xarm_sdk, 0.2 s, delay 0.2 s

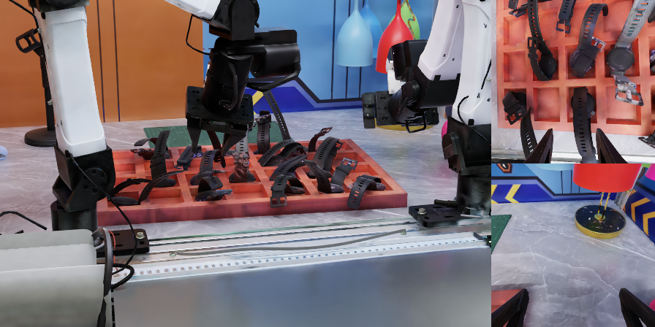R 374 -318 82, 91 -15 -40, -14 -99 4, 96. L 133 91 112, 46 12 -88, -8 -98 -17, 45. Camera -1071 299 471, 93 -21 -30, -22 -98 0
right.set_servo_cartesian([374.2, -317.5, 81.7, 174.5, -66.4, -3.2])
right.set_gripper_position(850)
left.set_servo_cartesian([133.4, 90.7, 112.3, -168.7, -26.4, -9.8])
left.set_gripper_position(401)

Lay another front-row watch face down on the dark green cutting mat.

right.set_servo_cartesian([374.2, -317.6, 81.8, 174.4, -66.4, -3.2])
left.set_servo_cartesian([137.1, 87.2, 104.1, -169.0, -27.0, -9.8])
left.set_gripper_position(402)
